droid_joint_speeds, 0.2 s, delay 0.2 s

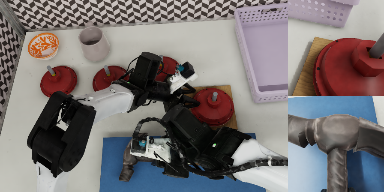R joints 53 90 62 -28 -18 -30, 196 42 127, 6 61 -79, 100 -4 5, 19. L joints -29 127 80 4 47 21, 404 -57 62, 8 -88 -47, -96 -20 21, 50. Camera -3 -6 847, 46 11 -88, 6 -99 -10

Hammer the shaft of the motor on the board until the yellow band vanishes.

[-0.02, -0.01, -0.03, 0.02, 0.00, 0.02, 1.00, 0.01, 0.01, 0.01, 0.00, 0.00, 0.01, 0.46]
